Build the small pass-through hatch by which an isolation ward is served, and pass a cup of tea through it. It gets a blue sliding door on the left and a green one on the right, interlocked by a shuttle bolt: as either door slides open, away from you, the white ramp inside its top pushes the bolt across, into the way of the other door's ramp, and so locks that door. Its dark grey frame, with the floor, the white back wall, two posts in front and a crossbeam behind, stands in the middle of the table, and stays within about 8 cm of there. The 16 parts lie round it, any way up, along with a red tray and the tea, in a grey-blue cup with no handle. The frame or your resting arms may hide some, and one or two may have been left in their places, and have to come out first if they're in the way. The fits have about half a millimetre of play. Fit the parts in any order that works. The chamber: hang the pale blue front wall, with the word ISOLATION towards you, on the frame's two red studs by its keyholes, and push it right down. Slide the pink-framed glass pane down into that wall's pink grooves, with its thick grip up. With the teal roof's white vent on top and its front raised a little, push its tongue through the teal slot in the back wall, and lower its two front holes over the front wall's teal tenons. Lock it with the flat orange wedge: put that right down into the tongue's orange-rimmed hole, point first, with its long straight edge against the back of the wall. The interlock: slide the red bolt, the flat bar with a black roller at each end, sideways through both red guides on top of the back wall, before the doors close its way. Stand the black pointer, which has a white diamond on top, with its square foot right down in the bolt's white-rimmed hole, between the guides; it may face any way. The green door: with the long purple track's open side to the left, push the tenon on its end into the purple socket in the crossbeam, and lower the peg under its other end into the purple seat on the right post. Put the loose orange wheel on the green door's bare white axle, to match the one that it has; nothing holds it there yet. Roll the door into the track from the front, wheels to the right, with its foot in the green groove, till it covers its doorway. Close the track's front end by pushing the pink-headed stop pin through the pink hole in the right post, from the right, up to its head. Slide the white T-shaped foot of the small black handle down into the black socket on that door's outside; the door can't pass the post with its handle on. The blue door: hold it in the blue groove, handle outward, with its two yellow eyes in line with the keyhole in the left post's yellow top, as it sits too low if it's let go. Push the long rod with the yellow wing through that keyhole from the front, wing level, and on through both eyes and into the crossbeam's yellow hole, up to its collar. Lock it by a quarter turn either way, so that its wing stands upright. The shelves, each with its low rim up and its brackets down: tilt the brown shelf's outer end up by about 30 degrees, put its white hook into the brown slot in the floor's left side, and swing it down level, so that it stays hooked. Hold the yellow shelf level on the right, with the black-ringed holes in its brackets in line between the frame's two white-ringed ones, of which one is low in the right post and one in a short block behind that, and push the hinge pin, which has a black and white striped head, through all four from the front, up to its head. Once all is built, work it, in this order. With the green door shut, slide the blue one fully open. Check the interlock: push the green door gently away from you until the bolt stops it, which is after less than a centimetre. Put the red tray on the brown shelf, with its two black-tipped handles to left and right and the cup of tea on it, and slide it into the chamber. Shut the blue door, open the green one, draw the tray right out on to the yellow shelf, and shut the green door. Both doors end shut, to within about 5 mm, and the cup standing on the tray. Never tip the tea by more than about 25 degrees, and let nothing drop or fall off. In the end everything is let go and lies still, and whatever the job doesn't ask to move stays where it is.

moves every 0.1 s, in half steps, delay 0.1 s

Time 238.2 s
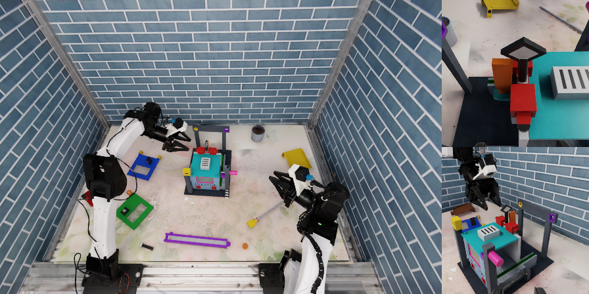C551 R542653344428511569569499572024 L464674394588547494493500400050

hold
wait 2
L513506501
L526514499
L540524497
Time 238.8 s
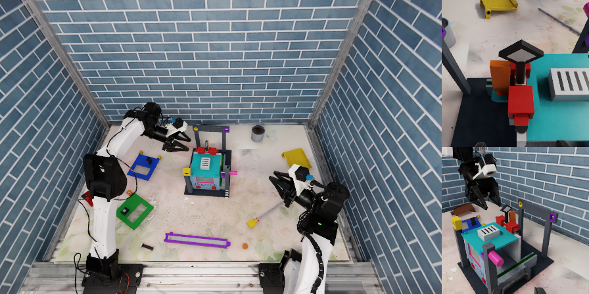C551 R542653344428511569569499572024 L466674394588547494493500400050

L546530495
L541524499
L524508505505496502500
L518498510507494501500
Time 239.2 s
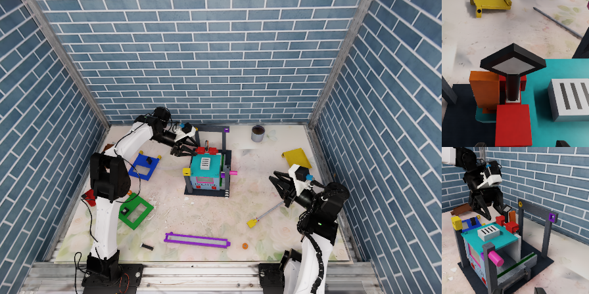C551 R542653344428511569569499572024 L473681392588546490490497401050

L513498509508494503500
L515500504506496504500
L516498502506496504500
L512498503506496504500
